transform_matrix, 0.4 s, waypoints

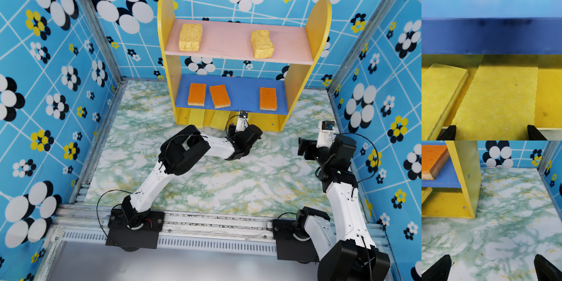R 296 -341 163, 87 0 -49, 0 -100 0, 89. L 435 -80 51, 93 -1 -38, -1 -100 -1, 63. Camera -175 25 871, 53 2 -85, 6 -100 1
right matrix: 0.493 -0.001 0.870 0.296 -0.004 -1.000 0.000 -0.341 0.870 -0.003 -0.493 0.163; gripper: 0.089
left matrix: 0.379 -0.012 0.925 0.435 -0.013 -1.000 -0.007 -0.080 0.925 -0.009 -0.379 0.051; gripper: 0.063

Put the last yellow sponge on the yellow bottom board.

right matrix: 0.494 -0.001 0.870 0.296 -0.004 -1.000 0.001 -0.341 0.870 -0.004 -0.494 0.163; gripper: 0.090
left matrix: 0.400 -0.027 0.916 0.438 -0.026 -0.999 -0.017 -0.080 0.916 -0.017 -0.401 0.027; gripper: 0.062
